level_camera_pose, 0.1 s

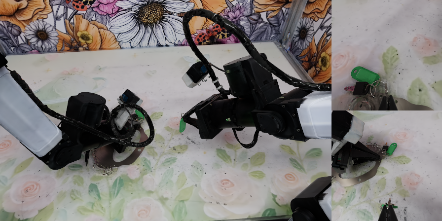R 45 411 386, -67 59 45, 65 18 74, 2. L -95 496 441, 56 50 66, 70 14 -70, 3. Camera 512, -1 71 71, 100 2 0
R511603346433559545565518574002 L476624360556550566570514430003

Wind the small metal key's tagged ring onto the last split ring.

R511603346433559545565517574000 L476624360554555564569514429000
